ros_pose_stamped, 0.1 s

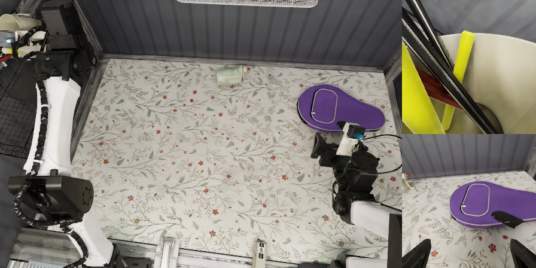R 376 -334 104, 94 -5 -34, -9 -99 -10, 94. L 509 451 403, 52 82 -26, 68 -21 70, 89. Camera 5 3 873, 45 7 -89, 3 -100 -7
right_pose: {position: {x: 0.3756, y: -0.3339, z: 0.1039}, orientation: {x: -0.815, y: 0.064, z: -0.576, w: 0.014}}
right_gripper: {position: 0.0942}
left_pose: {position: {x: 0.5089, y: 0.4510, z: 0.4025}, orientation: {x: -0.489, y: -0.625, z: -0.606, w: 0.061}}
left_gripper: {position: 0.0886}

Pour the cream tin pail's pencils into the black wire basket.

left_pose: {position: {x: 0.5001, y: 0.4775, z: 0.4356}, orientation: {x: -0.388, y: -0.653, z: -0.648, w: 0.054}}
left_gripper: {position: 0.0752}
